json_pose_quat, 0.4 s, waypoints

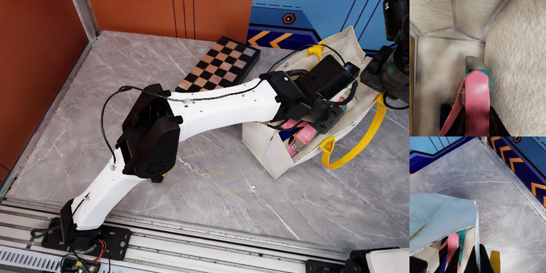R 332 -299 281, 53 -31 -79, -56 -83 -5, 4. L 346 -223 159, 49 -56 -67, -72 -69 5, 27. Camera -120 3 687, 55 9 -83, 16 -99 0
{"right": {"position": [0.332, -0.299, 0.281], "rotation": [0.070, 0.902, -0.283, 0.317], "gripper": 0.004}, "left": {"position": [0.346, -0.223, 0.159], "rotation": [0.180, 0.844, -0.351, 0.364], "gripper": 0.027}}

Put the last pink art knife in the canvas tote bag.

{"right": {"rotation": [0.071, 0.902, -0.283, 0.317], "gripper": 0.000}, "left": {"position": [0.345, -0.225, 0.161], "rotation": [0.183, 0.842, -0.350, 0.367], "gripper": 0.000}}
